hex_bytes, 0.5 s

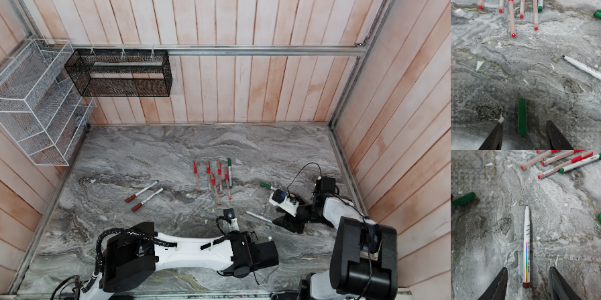R 180 822 390, -65 71 27, 40 1 92, 45. L 21 825 316, -8 75 66, 99 -3 17, 45. Camera 878, 0 77 64, 100 0 0

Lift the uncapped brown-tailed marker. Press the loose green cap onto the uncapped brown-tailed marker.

8008008008008008008357EE84B7EA80D7F77D6840
